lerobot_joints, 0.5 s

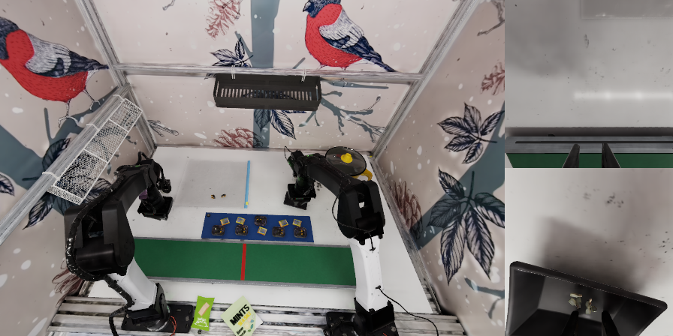R joints 21 132 108 -67 1 16, 417 -153 28, -1 -1 -100, 7 -100 1, 16. L joints 12 99 71 -62 1 11, 297 364 78, -1 0 -100, 0 -100 0, 20. Camera -82 29 809, 66 2 -75, 4 -100 1
{"right_j1.pos": 20.6, "right_j2.pos": 132.4, "right_j3.pos": 108.5, "right_j4.pos": -66.5, "right_j5.pos": 0.9, "right_j6.pos": 16.1, "right_grip.pos": 18, "left_j1.pos": 11.8, "left_j2.pos": 98.7, "left_j3.pos": 70.8, "left_j4.pos": -62.2, "left_j5.pos": 0.9, "left_j6.pos": 11.4, "left_grip.pos": 21}

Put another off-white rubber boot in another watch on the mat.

{"right_j1.pos": 20.6, "right_j2.pos": 132.7, "right_j3.pos": 108.1, "right_j4.pos": -65.8, "right_j5.pos": 1.1, "right_j6.pos": 15.9, "right_grip.pos": 18, "left_j1.pos": 11.8, "left_j2.pos": 98.7, "left_j3.pos": 70.8, "left_j4.pos": -62.2, "left_j5.pos": 0.9, "left_j6.pos": 11.4, "left_grip.pos": 21}
